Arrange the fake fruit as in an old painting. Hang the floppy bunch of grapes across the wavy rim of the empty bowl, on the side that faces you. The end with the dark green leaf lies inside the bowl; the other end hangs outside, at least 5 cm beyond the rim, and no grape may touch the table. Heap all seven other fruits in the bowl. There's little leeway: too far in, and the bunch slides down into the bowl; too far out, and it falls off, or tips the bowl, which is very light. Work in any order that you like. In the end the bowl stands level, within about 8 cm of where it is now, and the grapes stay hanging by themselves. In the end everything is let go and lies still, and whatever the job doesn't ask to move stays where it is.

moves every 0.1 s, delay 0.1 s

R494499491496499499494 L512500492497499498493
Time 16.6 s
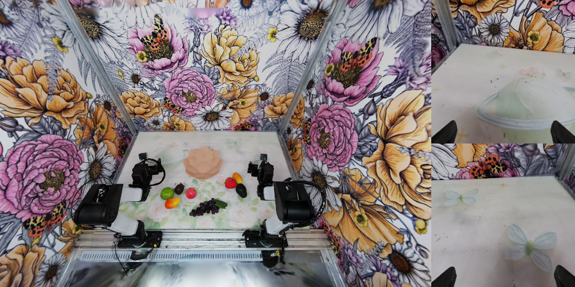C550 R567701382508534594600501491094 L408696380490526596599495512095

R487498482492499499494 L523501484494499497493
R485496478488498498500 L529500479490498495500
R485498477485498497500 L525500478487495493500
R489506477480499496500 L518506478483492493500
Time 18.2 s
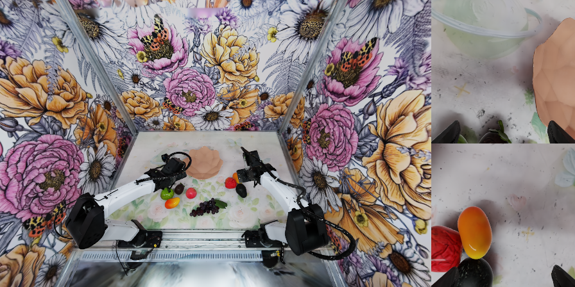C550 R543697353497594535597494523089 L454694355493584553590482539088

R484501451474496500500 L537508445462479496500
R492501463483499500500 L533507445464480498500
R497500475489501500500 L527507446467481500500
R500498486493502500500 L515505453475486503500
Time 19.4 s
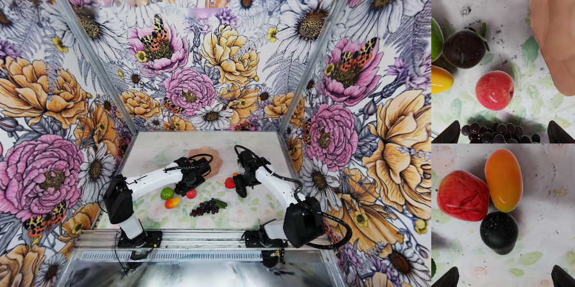C550 R540697342496598517597499525089 L473695338492598517578496562088

L492501493497500504500
L494501495498500503500
L497500497
hold
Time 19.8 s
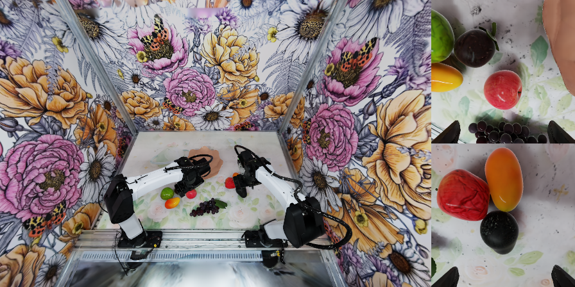C550 R540697342496598517597500525089 L471695337489598514578500563088

hold
hold
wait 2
L500515503500503500500
L498529506500506500500
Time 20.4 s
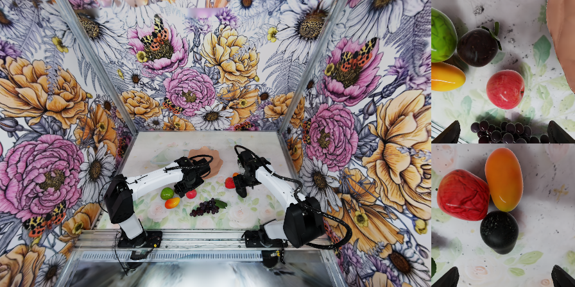C550 R540697342496598517597500525089 L471695336488598514578500563088

L497542506500507500500
L498546506500506500500
L501541508502504498500
L503536509503503497500
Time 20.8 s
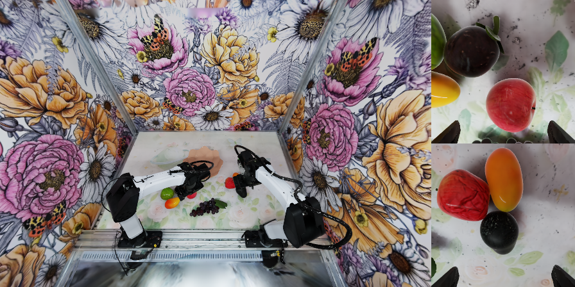C550 R540697342496598517597500525089 L470709336487598512581504558088

L503530508503502497500
L502526508502501498500
L502521507
L500518506
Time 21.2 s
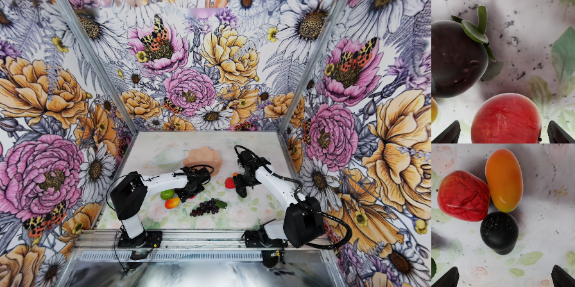C550 R540697342496598517597500525089 L471716337488598513582502558088

L498513504
L497509503
L496506503
L495506502
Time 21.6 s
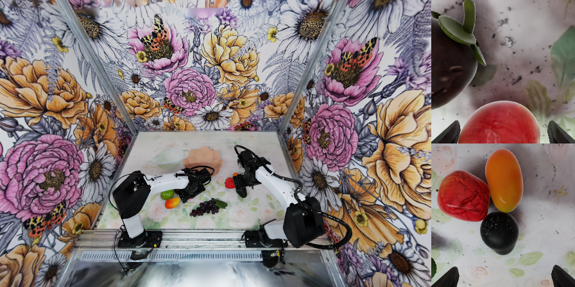C550 R540697342496598517597500525089 L471718337489598514582501558088

L495506501
L496504501
L498502501
hold
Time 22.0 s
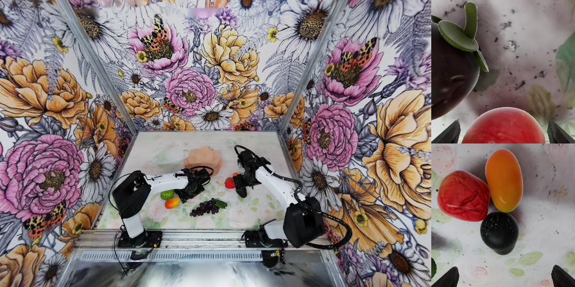C550 R540697342496598517597500525089 L470719337489598514582501557088

hold
hold
hold
hold
R495514504500499500500 L500500500500500500460
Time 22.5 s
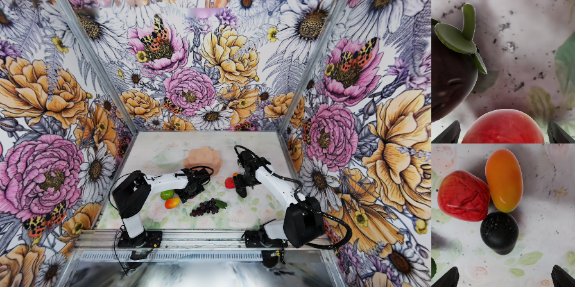C550 R540697342496598517597500525089 L470719337489598514582501557088

R489527507500497500500 L500500500500500500460
R490540506 L500500500500500500460
R495548501 L500500500500500500460
R499544500 L499500500500500500460
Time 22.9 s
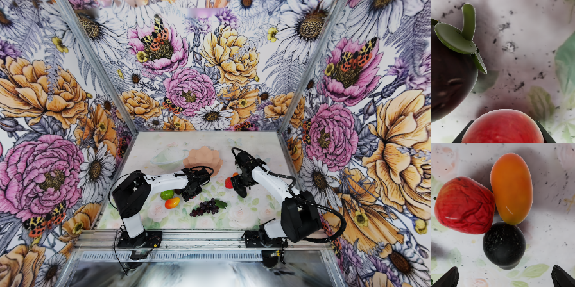C550 R537706343496599516596499528089 L470719337489598514582501557058

R498539502 L500500500500500500460
R498532503 L500482500
R498529502 L500464500
R499523500 L502444506500509499490
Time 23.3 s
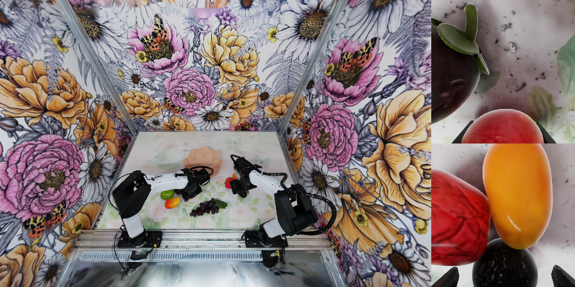C550 R537716344496598517596499528089 L470718337487598513582503557058

R500520498 L504429513501518498490
R500515497 L503436521501530497490
R501511495 L501451524500539499490
R502509494 L500471527499545501490
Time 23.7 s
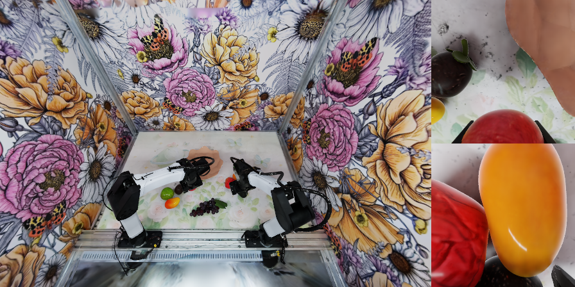C550 R537719346495598519596500528089 L471700345495598518594499534058

R502508493 L504481531500549501490
R502508492 L509488535501551500490
R503508491 L512494538502553500490
R502507492 L515494541505553499490
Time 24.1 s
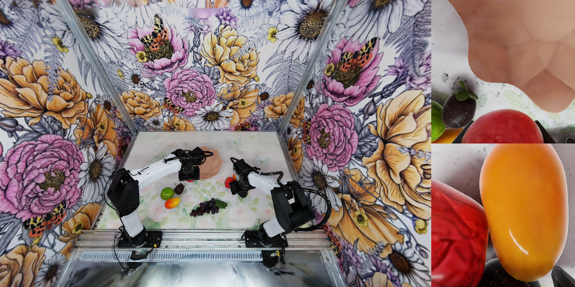C550 R537720345495598519596500528089 L470698354499599516600502495058

R501505495 L518492544507553498490
R500502498 L519490546509553497490
L520489548511553497490
L519491548512552497490
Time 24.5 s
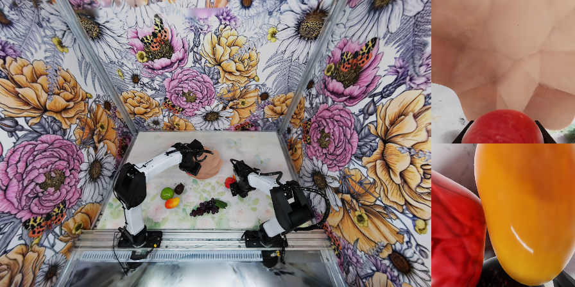C550 R537721344496598517596499528089 L470700367507598517583503444058

L519493547513552497490
L520503547513546497490
L520513546513541497490
L520522537510529496490
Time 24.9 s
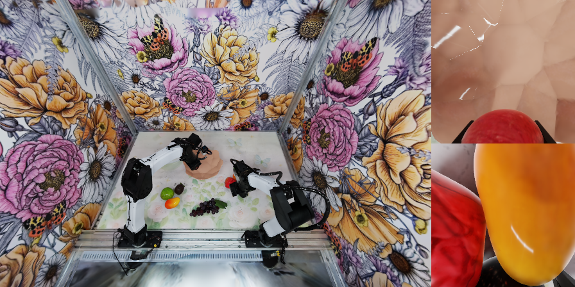C550 R537721344496598517596499528089 L471706378514597518554508416058

L519525529509518495490
L518519521508510494490
L516515516507506494490
L514510512506504494490
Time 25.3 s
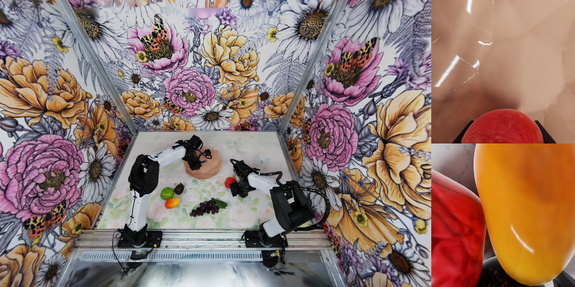C550 R537721344496598517596499528089 L472714382516597519545510411058

L513507510505502494490
L512501509504502494490
L512497509504501495490
L511496508503501495490
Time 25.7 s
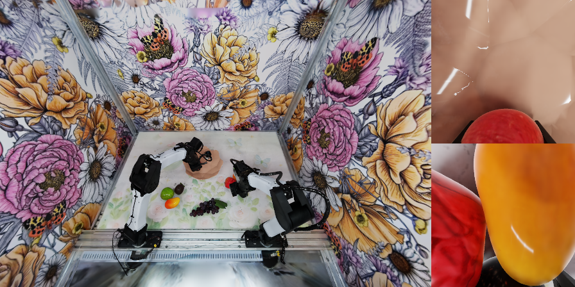C550 R537721344496598517596499528089 L473717383517597520544511411058

L510495507503501495490
L510495507503501495490
L510495507503501495490
L509496506502501496490
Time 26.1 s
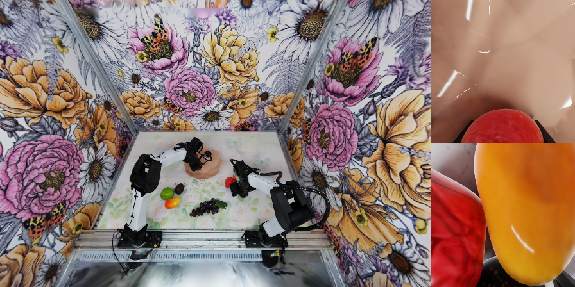C550 R537721344495598517596499528089 L474717384519596521544511411058

L506496504502501497490
L504497503
L503497502
L502497501
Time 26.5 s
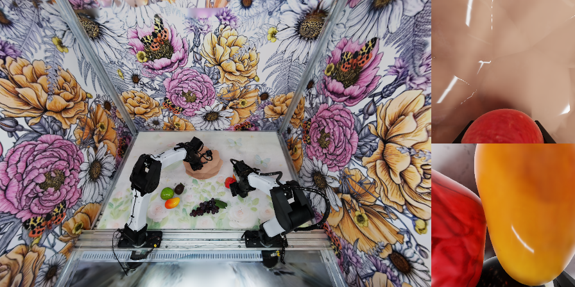C550 R537721344495598517596499528089 L475717384521595522544511411058

L501498500
hold
hold
L500498500
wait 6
R500500500500500500460 L500498500500500500514
R500500500500500500460 L500498500500500500514
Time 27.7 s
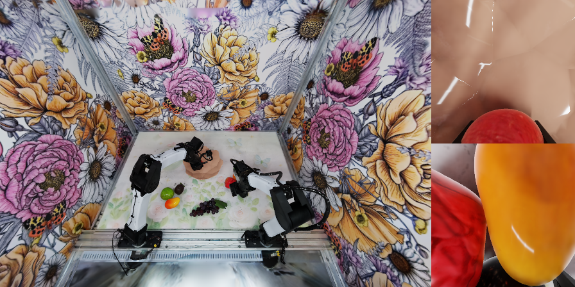C550 R537721344495598517596499528071 L475717385521595522544511411059

R500500500500500500460 L500498500500500500513
R500500500500500500460
R500500500500500500460
R500500500500500500460
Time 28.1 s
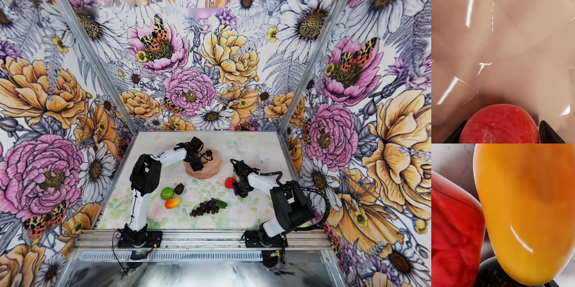C550 R537721344495598517596500528058 L475717385521595522544511411071

L500479500
L500459500
R510489493 L487446485499505501500
R519479486 L474442467498510503500
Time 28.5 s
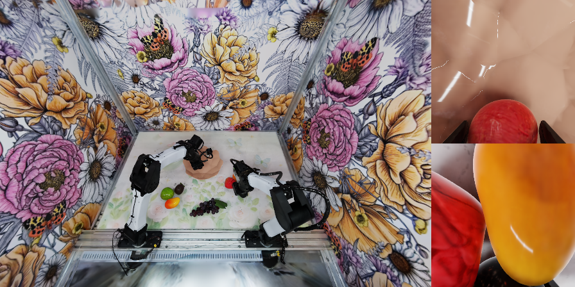C550 R537721343495598517596500528057 L476709385522595522543511410071

R517453487 L456458444495519506500
R512433492 L444477431492526508500
R501425499501493500490 L439497424490531510500
R496424504502488500490 L440505424489535509500
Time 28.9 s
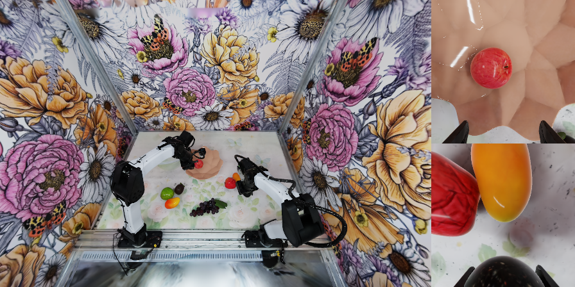C550 R540704342494598520596500528057 L460696369520597516523511403071

R480453514501483499490 L445503425490536507500
R464478526501480499490 L447500427490537504500
R448500541502477499490 L454499433491533503500
R441508552505476501490 L459501438490530502500
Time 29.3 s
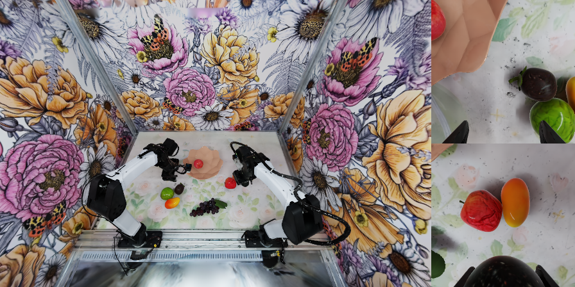C550 R531694349491598519590499544057 L442694351517598504491505401071

R436504562510476503490 L470504449491522501500
R433499568513476505490 L476505457492515500500
R432498569514475505490 L486505469493509500500
R432499568514475504490 L493505478494505500500
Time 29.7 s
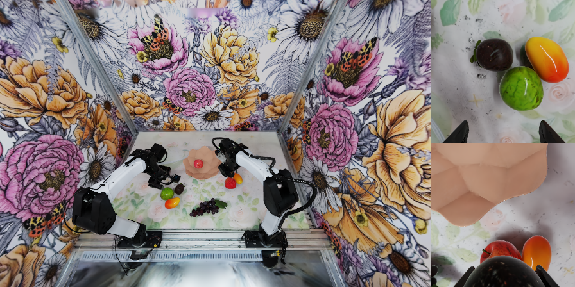C550 R512698366485597522577498563057 L433693341516599498475502403071

R439507560513479503490 L498506485494503500500
R445515553511482503490 L499507486493502500500
R461525539508488502490 L499507486493501500500
R472531531506492502490 L499507486493500500500
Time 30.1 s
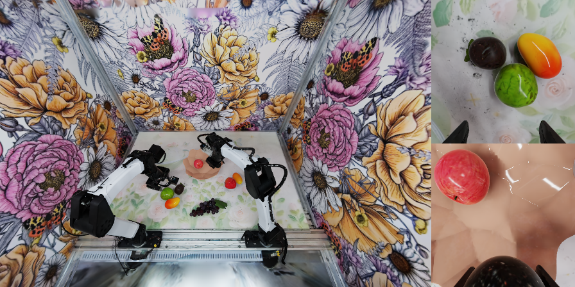C550 R495705381480595525565493576057 L433692340516599498472502404071

R483528521506496502490 L499507488494500500500
R487522518506497503490 L499505491496500499500
R490515514506498503490 L500502496
R492513511505498502490
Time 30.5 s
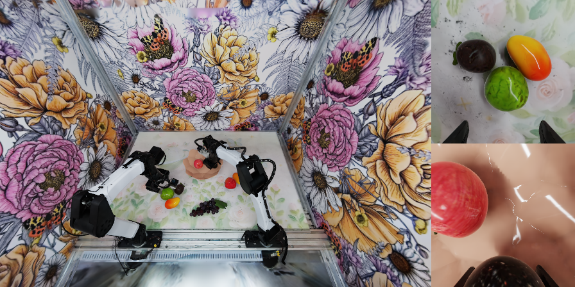C550 R492713385479594527564492577057 L432694337516598493472498404071

R494510509503498502490
R495507508503498501490
R496504507503498501490
R496503506502498501490
